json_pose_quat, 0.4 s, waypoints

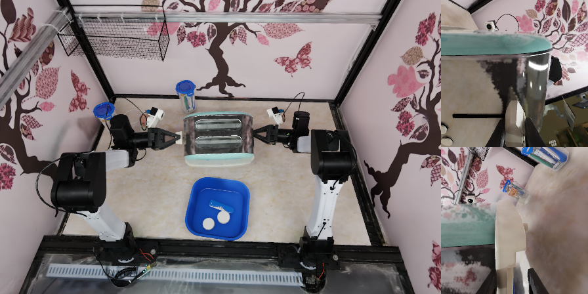R 437 -137 120, 13 99 -7, 42 -12 -90, 31. L 336 150 214, 12 -99 -2, -44 -7 90, 20. Camera -170 -23 890, 57 2 -82, 3 -100 -1
{"right": {"position": [0.437, -0.137, 0.120], "rotation": [0.653, -0.723, -0.113, -0.195], "gripper": 0.031}, "left": {"position": [0.336, 0.150, 0.214], "rotation": [0.672, 0.703, -0.119, 0.200], "gripper": 0.020}}

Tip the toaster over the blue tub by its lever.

{"right": {"position": [0.439, -0.147, 0.092], "rotation": [0.664, -0.732, -0.051, -0.146], "gripper": 0.000}, "left": {"position": [0.350, 0.143, 0.198], "rotation": [0.680, 0.716, -0.050, 0.149], "gripper": 0.000}}
